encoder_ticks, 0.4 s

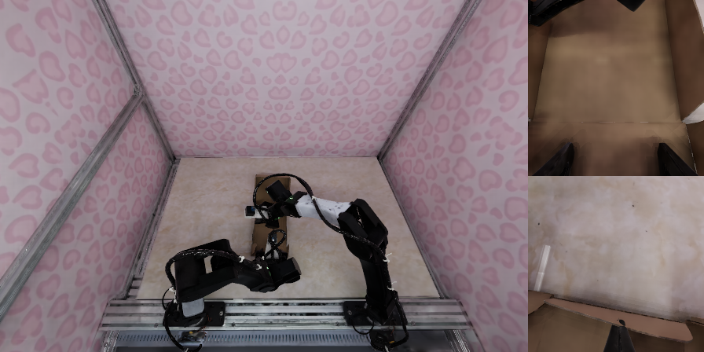R joints 42 123 86 -23 -28 -49, 322 96 60, 1 64 -76, 99 12 12, 0. L joints -72 103 38 0 -45 -57, 212 40 15, 76 -5 -64, -7 -100 0, 70. Camera -113 73 892, 63 0 -77, 0 -100 0
2527,3446,3029,1788,1735,1489,0,1228,3214,2477,2051,1534,1403,70

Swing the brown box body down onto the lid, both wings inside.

2411,3321,2965,1670,1630,1433,0,1230,3219,2473,2036,1553,1395,70
